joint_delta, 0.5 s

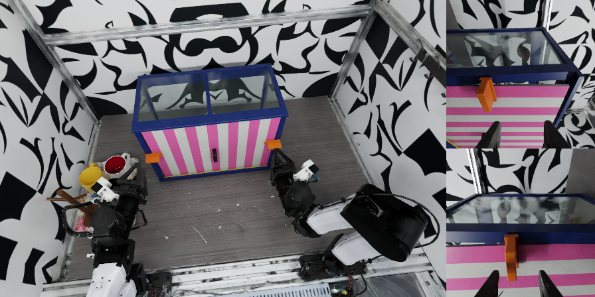R joints 38 86 12 77 35 87, 326 -174 190, 100 4 4, 4 -1 -100, 40. L joints -2 35 9 30 13 -90, 289 260 247, 97 -24 7, -7 0 100, 40. Camera -93 30 889, 56 -4 -83, -10 -99 -3

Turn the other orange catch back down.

R605236475254630487499 L500500500500500500501
